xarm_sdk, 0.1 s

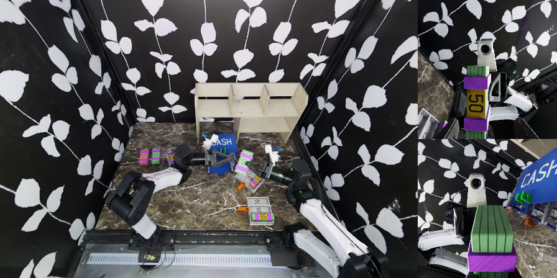R 241 -112 269, 42 91 -3, 42 -22 -88, 26. L 262 -25 280, -4 -99 12, -45 13 88, 56. Camera -134 55 883, 64 0 -77, 1 -100 1
right.set_servo_cartesian([241.3, -112.0, 269.0, -91.9, -28.1, -23.9])
right.set_gripper_position(234)
left.set_servo_cartesian([261.8, -24.6, 279.9, 82.1, -27.1, 1.1])
left.set_gripper_position(509)

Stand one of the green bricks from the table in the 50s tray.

right.set_servo_cartesian([236.5, -105.6, 293.9, -86.6, -31.6, -27.6])
right.set_gripper_position(95)
left.set_servo_cartesian([254.8, -28.0, 289.5, 79.5, -29.9, 0.9])
left.set_gripper_position(514)
